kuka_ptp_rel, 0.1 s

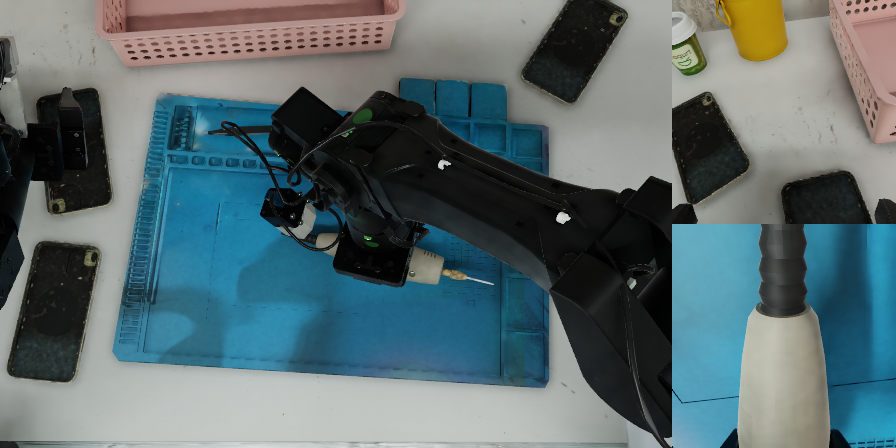R joints 46 116 82 -64 2 -27, 237 -59 44, -5 -12 -99, 96 -28 -1, 35. L joints -2 87 26 33 -7 6, 389 311 99, 88 10 -46, 4 -99 -15, 87. Camera -5 -6 859, 32 0 -95, 0 -100 0

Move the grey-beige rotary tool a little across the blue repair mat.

R: PTP_REL {A1 -0.55, A2 -0.52, A3 0.41, A4 -0.74, A5 -0.16, A6 3.78}
R: GRIP(0.0)
